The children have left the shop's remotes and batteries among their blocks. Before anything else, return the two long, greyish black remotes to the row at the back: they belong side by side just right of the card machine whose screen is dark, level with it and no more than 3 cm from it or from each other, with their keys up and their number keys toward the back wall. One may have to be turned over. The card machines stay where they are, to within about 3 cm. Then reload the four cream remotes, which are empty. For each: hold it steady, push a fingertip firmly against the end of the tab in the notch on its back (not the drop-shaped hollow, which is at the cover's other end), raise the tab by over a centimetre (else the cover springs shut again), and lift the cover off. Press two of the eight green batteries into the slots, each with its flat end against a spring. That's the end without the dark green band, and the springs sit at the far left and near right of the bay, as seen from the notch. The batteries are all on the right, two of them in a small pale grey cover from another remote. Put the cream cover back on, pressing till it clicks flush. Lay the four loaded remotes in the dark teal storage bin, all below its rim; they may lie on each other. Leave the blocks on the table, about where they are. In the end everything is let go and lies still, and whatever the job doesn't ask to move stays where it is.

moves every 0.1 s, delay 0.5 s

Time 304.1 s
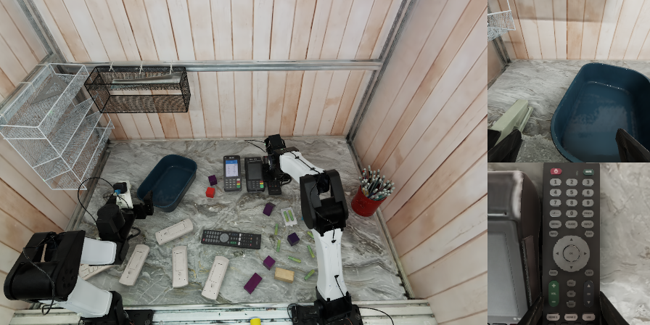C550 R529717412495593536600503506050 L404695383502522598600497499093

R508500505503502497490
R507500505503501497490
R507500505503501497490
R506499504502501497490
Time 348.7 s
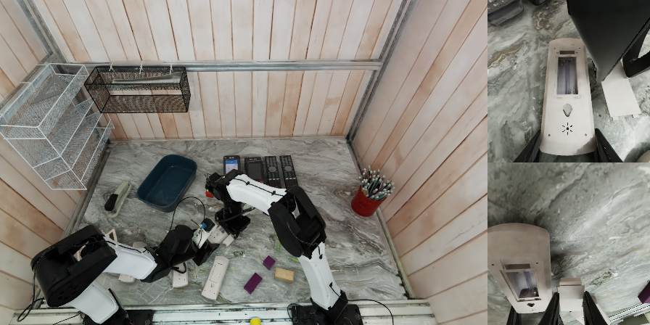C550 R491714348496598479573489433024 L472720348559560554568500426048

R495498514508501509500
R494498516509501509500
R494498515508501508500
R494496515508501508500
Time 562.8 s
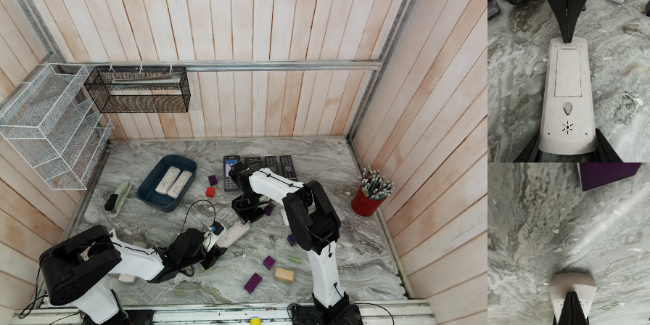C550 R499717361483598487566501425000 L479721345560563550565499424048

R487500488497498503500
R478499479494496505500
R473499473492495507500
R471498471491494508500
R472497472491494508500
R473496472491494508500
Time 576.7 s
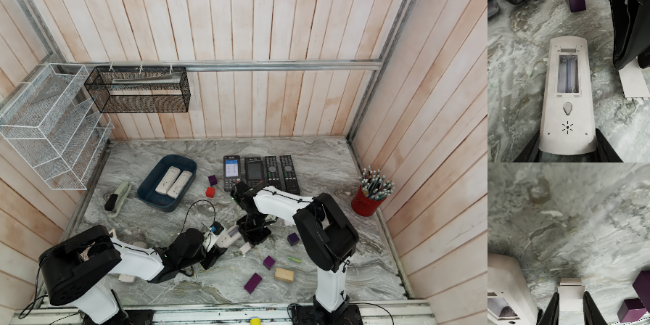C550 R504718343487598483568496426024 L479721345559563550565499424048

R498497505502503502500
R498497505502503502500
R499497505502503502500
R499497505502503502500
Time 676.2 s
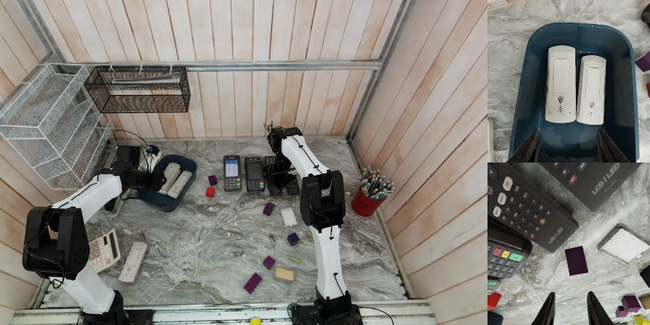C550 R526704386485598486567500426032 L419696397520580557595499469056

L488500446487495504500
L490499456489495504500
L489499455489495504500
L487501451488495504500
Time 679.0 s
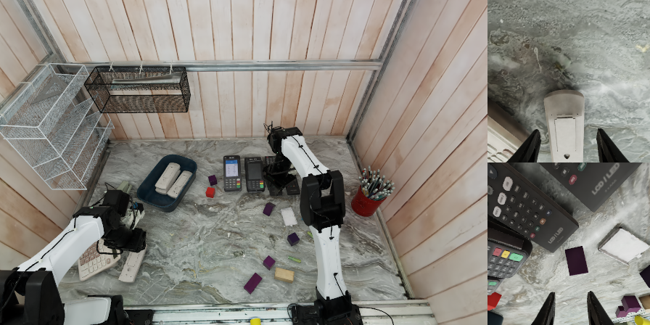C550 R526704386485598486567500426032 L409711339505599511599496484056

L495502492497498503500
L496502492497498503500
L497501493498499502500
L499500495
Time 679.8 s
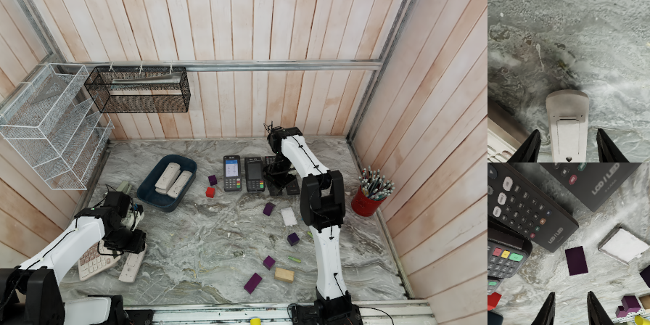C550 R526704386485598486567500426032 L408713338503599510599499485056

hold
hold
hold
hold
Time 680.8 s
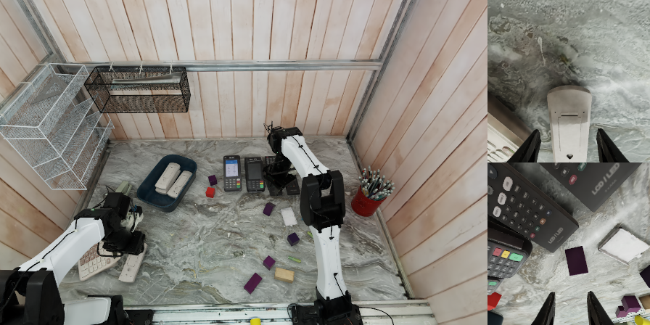C550 R526704386485598486567500426032 L407713337502600509599499486056

L501510506
L501512505
L501512504
L501510504
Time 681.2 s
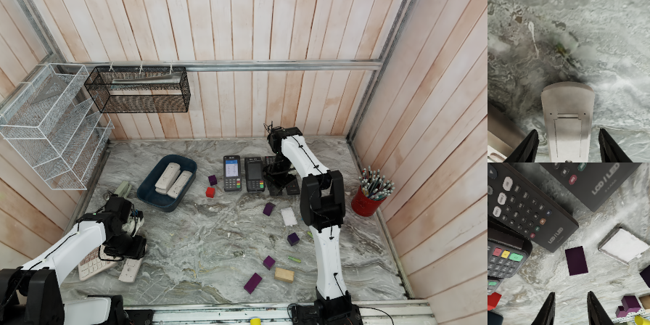C550 R526704386485598486567500426032 L407717335502600508599499486060

L501507504
L501504504
L501503504
L501503503
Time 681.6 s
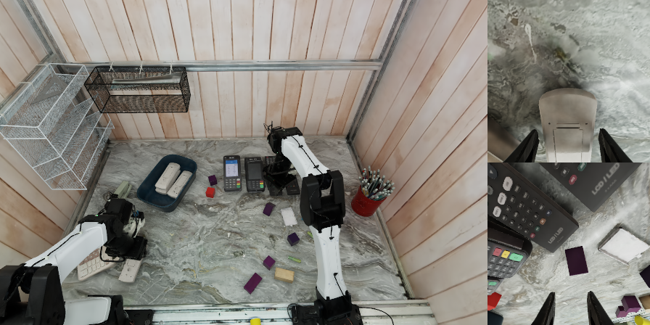C550 R526704386485598486567500426032 L408719335502600508599499486060

L501503503
L501502503
L500501502
hold
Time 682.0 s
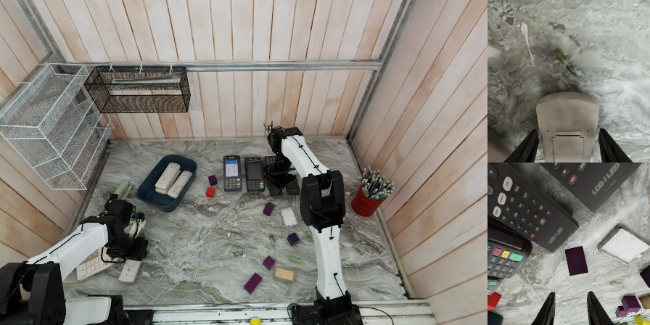C550 R526704386485598486567500426032 L408720335502600509599499486060

hold
hold
L500500500499501500476
L500500500499501500476
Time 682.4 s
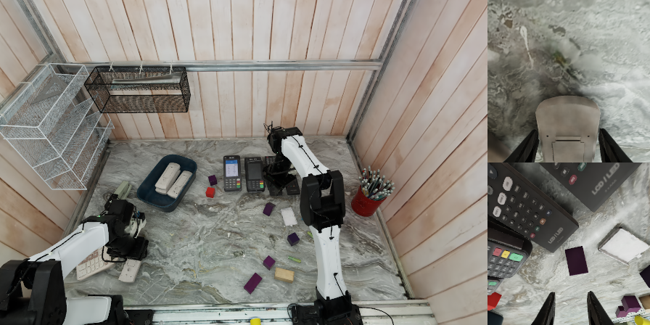C550 R526704386485598486567500426032 L408721336502600509599499486060

L500500500499501500487
L500499500500500500489
L500499500500500500489
L500499501500500500489
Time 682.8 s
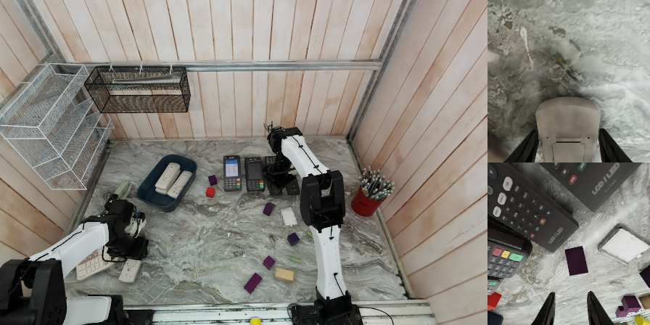C550 R526704386485598486567500426032 L408721336502600509599499486054

L502484501500501500490
L504468502500503500490
L512467504500504500490
L520473504501505500490
L531486500499507500490
L538492501498508500490
L541494506499508500490
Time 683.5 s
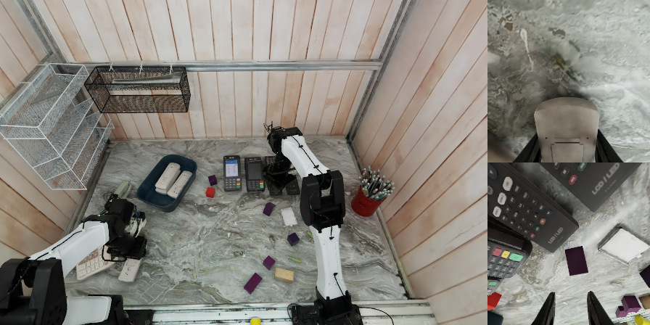C550 R526704386485598486567500426032 L408720336502600508599499485048

L529496507500504500490
L529496508501502500490
L532497509502503500490
L541496513502506500490
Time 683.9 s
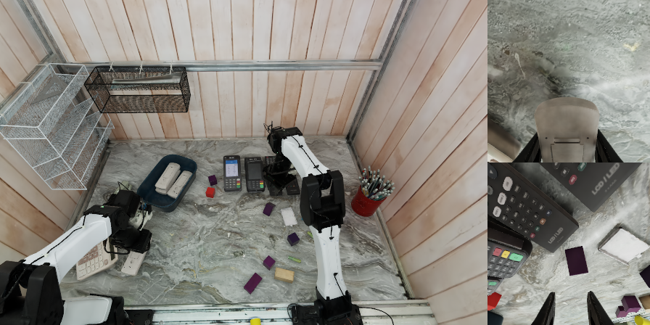C550 R526704386485598486567500426032 L415713339503600509597499476048

L531497510502504500490
L531496512502503500490
L534496512503503500490
L542496514503505500490
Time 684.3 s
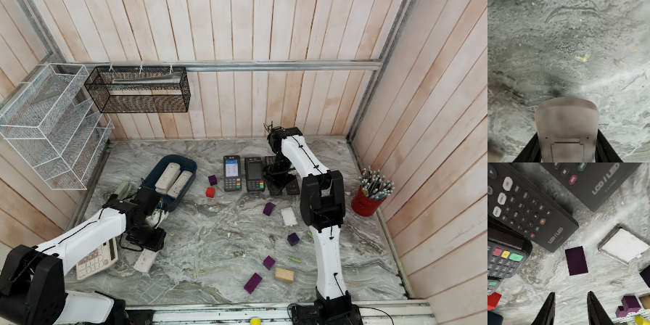C550 R526704386485598486567500426032 L426712340504600506594498467048

L531497510502504500490
L530497510502504500490
L533497511502504501490
L541497512502506501490
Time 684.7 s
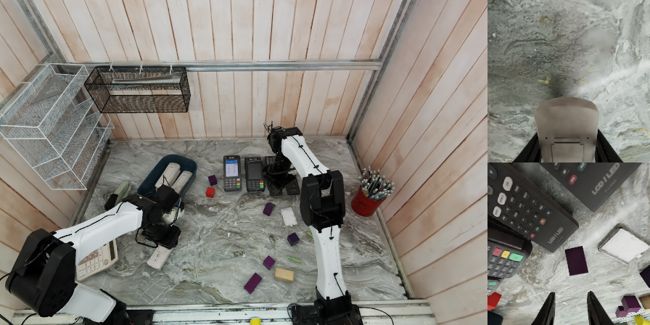C550 R526704386485598486567500426032 L437712343505600506591497459048

L532497508502505501490
L529497507502505501490
L530497508501505501490
L539498511501507501490
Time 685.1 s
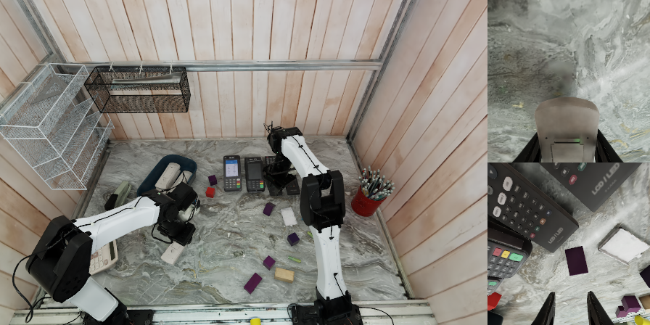C550 R526704386485598486567500426032 L449712346506600506588497452048

L531498507501505501490
L529498504501506502490
L530497504501506502490
L538498508501508502490
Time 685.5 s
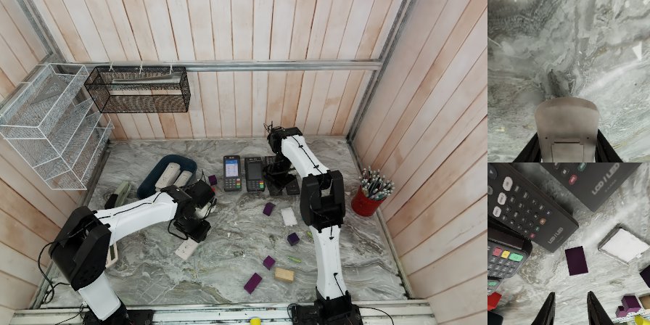C550 R526704386485598486567500426032 L460712349507600506584497445048

L530499505501507502490
L528501504500508502490
L526501504500508503490
L531501506500509502490
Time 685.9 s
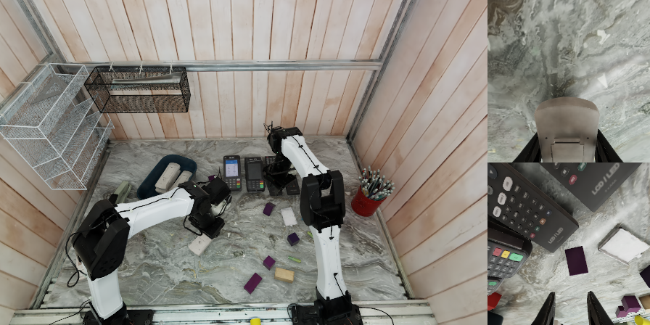C550 R526704386485598486567500426032 L472712353508599506580497440048

L528502503500509502490
L519504499500507502490
L512505498500505503490
L506509497500503503490
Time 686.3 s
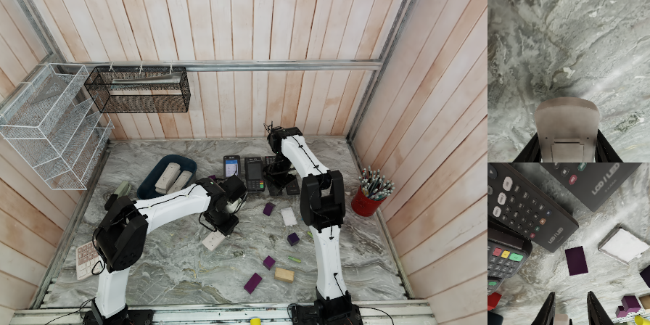C550 R526704386485598486567500426032 L483713356509599506575497434048

L505511497500503502490
L503511498
L503511498
L502512498
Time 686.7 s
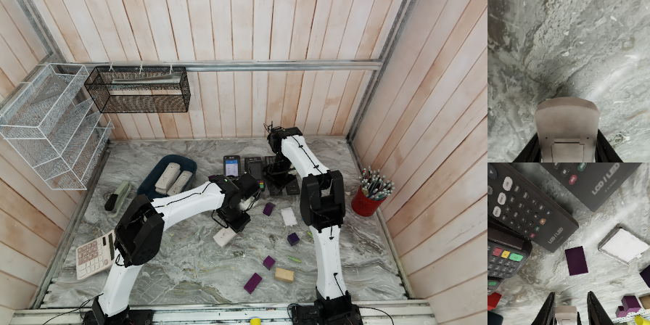C550 R526704386485598486567500426032 L492714358510599506570498428048

L502514497
L502515497500502501490
L502513497
L502509497
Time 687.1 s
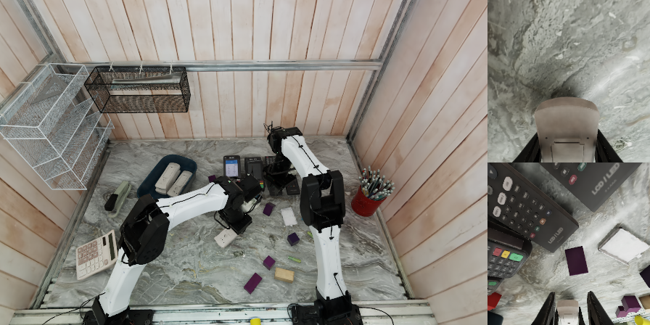C550 R526704386485598486567500426032 L493716358508600505568498427048

L501506497
L501505496
L500505496
L500505496
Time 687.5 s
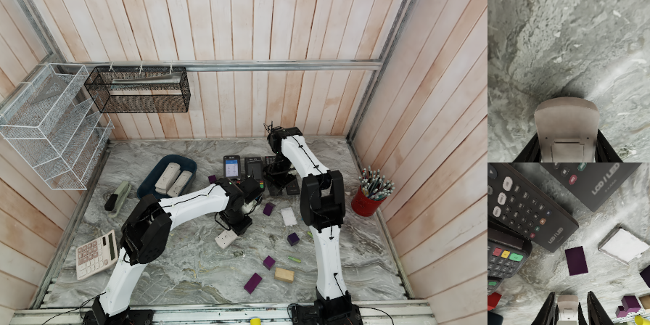C550 R526704386485598486567500426032 L493719358508600505568498427048

L500504497
L501502498
hold
hold
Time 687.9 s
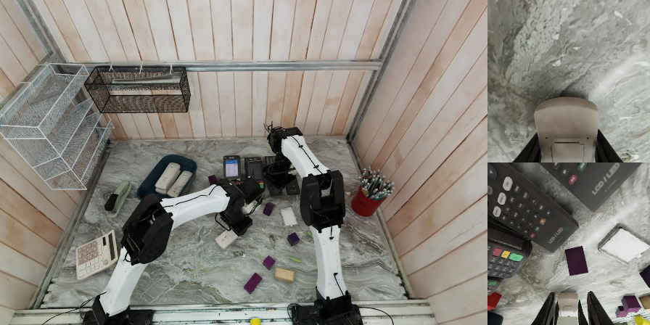C550 R526704386485598486567500426032 L494720358508600505568498426048

hold
hold
hold
hold
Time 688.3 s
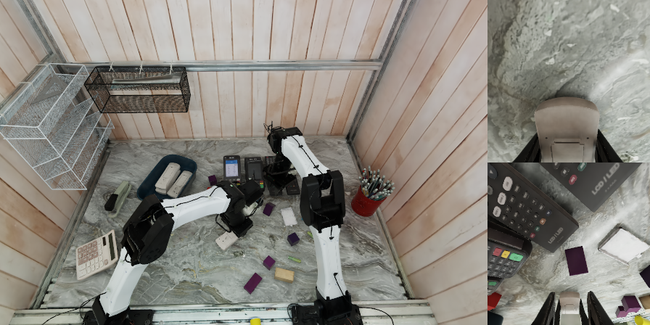C550 R526704386485598486567500426032 L494721357508600505567498426048

hold
R500500500500500500495 L499500501501500501514
R500500500500500500495 L499500500500500501513
R500500500500500500492 L499500500500500500509
R500500500500500500492
R500500500500500500492
R500500500500500500492
R500500500500500500492
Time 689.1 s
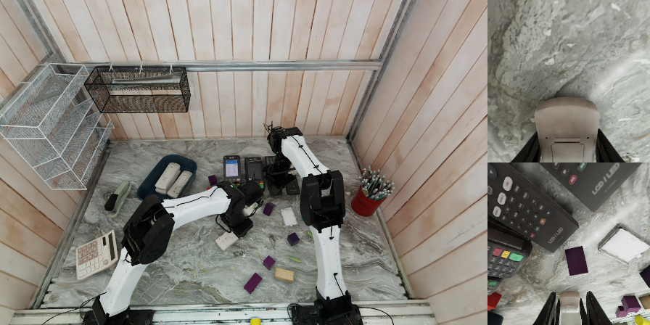C550 R526704386485598486567500426029 L494721357507600505567499426055

R500500500500500500493
R500500500500500500494
R500500500500500500495
R500500500500500500495
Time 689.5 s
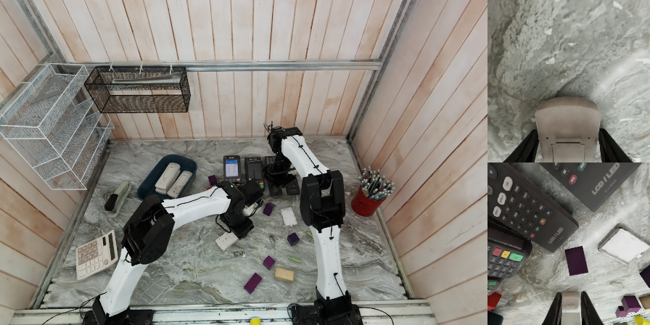C550 R526704386485598486567500426018 L494721357507600505567499426060

hold
hold
hold
hold
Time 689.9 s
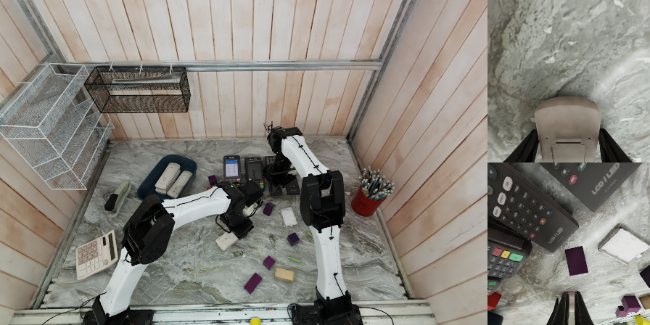C550 R526704386485598486567500426005 L494721357507600505567499426060

L501498500
L501496500
L497496497501500499500
L494496495503500498500
L491495493508501491500
L490494491513501485500
L490494491516501481500
L494493495519501478500
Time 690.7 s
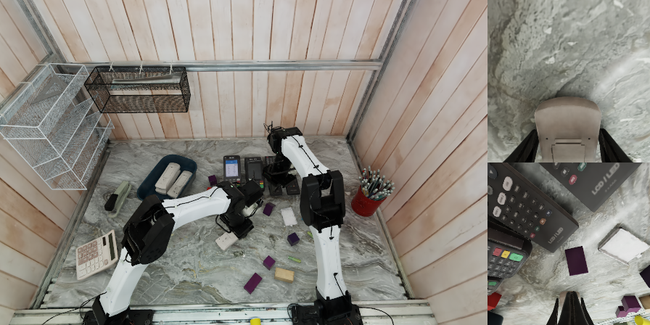C550 R526704386485598486567500426000 L494721357507600505567499426060

L498493497520501476500
L498494497520502476500
L497494496520502476500
L496494495520502476500
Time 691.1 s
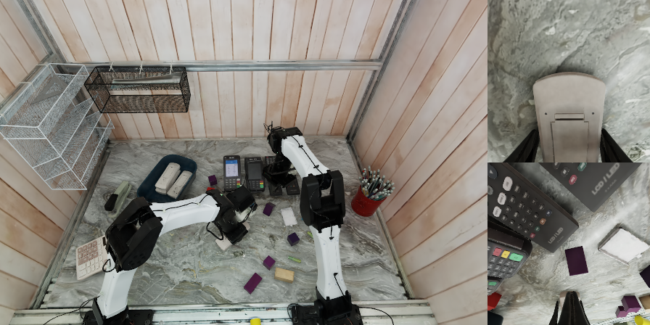C550 R526704386485598486567500426000 L489722353515598512566499425060

R489501489 L497494495518501478500
R479503479500501500500 L498494496516501481500
R472502473 L499494498513501484500
R465494474504503501500 L497496497510501488500
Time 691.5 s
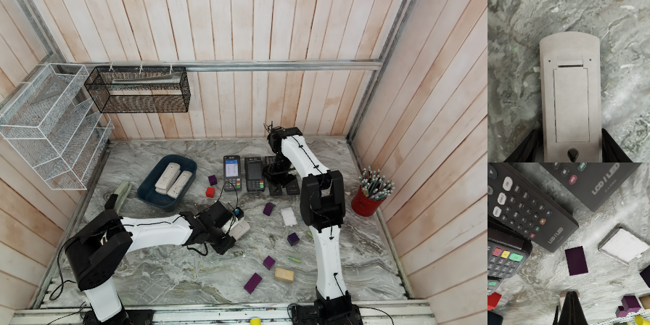C550 R526704386485598486567500426000 L484721349535589529565500424060

R463489478507504502500 L495497495507501491500
R467490479507505502500 L495497494505501493500
R467494479506505502500 L496499495503501496500
R469497481505505502500 L499499497502501498500
